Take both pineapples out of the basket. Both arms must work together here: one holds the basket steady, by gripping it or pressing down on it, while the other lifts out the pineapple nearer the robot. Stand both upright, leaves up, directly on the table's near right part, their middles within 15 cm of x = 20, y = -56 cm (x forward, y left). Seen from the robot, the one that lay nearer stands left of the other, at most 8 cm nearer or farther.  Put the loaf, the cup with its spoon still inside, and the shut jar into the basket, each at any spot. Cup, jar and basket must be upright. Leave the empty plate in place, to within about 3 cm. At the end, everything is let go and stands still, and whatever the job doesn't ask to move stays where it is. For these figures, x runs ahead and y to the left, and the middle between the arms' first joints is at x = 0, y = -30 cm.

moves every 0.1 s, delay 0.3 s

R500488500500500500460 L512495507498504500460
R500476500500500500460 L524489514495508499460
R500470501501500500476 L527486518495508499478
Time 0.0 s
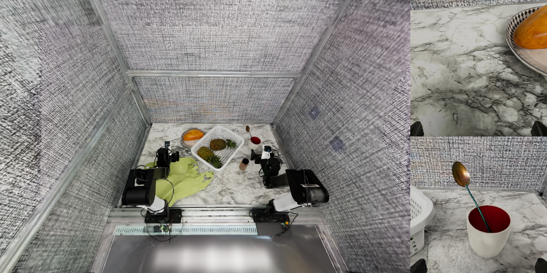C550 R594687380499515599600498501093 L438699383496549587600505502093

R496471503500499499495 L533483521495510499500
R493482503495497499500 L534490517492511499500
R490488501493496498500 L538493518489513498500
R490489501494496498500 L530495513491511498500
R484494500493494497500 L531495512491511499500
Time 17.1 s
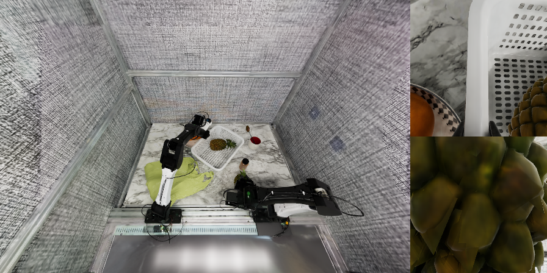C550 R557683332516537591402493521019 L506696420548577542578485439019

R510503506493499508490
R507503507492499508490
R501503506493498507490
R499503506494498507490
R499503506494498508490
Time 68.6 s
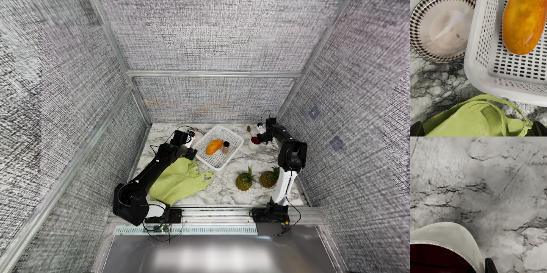C550 R609703412498593538598495518007 L475672368521580556588510453092

R478429489507491500493
R470423484509489500493
R461425482509487501493
R451425479508485502493
R461437486508488502493
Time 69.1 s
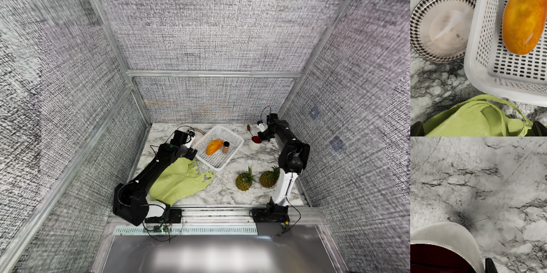C550 R605691406496595531597496524007 L475672368521580556588510453092

R461447489509490502493
R462456490508492503493
R458459490507493503493
R465462493508494503493
R463461495509496503493
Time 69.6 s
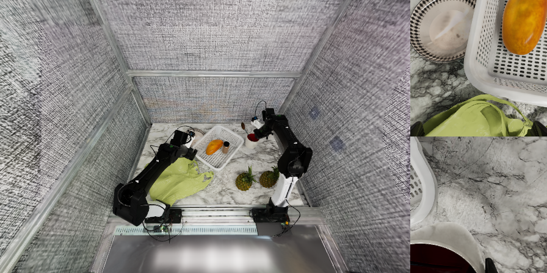C550 R591677399493595531593495537007 L475672368521580556588510453092

R462461496510497503493
R457462496510497503493
R464462497510498503493
R464464497511499504493
R464466498511499504493
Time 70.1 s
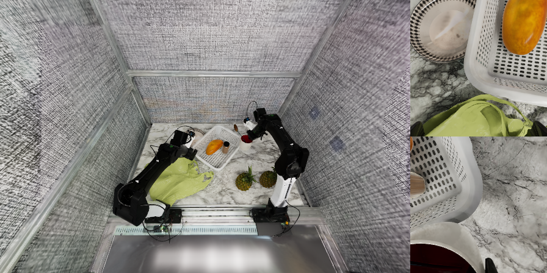C550 R576675395490596527589496546007 L475672368521580556588510453092

R459468497511499504493
R465469499510499504493
R463472499510499504493
R463475500510499504493
R458478500510499504493
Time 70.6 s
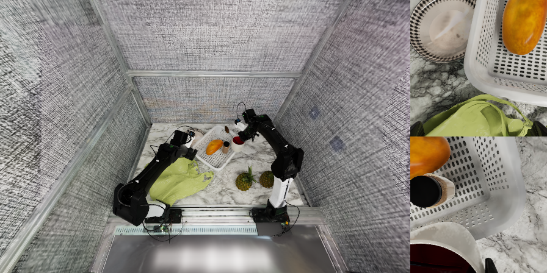C550 R561674391489596527586496551007 L475672368521580556588510453092

R464478503510499505493
R463484503510498506493
R463491504509498506493
R458498503509498505493
R465496503508498505493
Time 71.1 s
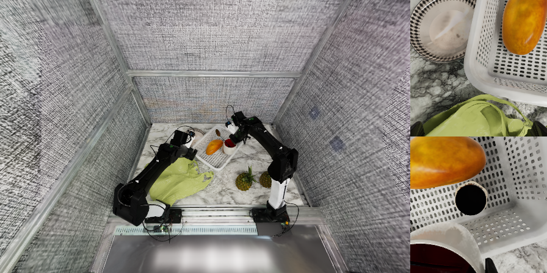C550 R547674386488595527583495555007 L475672368521580556588510453092

R466504503507497505493
R469511504507497505493
R466519503506496505493
R471511505507497505493
R470512507508497506493
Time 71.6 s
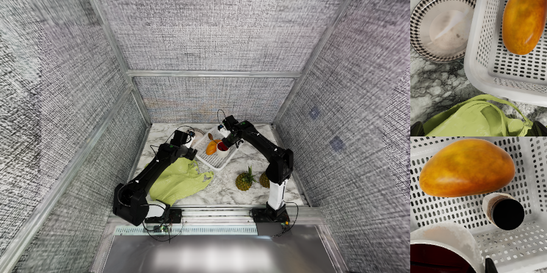C550 R536677383486595529580494560007 L475672368521580556588510453092

R474514509508497507493
R477517509508498507493
R479512510508498507493
R479507512508498507493
R481502514508499507493
